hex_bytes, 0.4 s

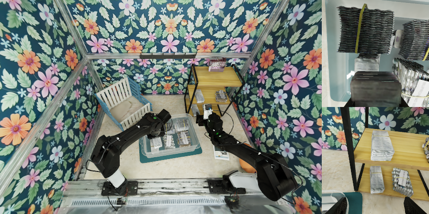R 275 691 515, -4 29 96, 99 -8 7, 74. L -33 753 390, -2 97 25, 97 -4 22, 43. Camera 885, 0 77 63, 100 0 0

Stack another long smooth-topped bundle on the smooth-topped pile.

8528E79817BC7E488A2EF79D7908FA853800871AD4
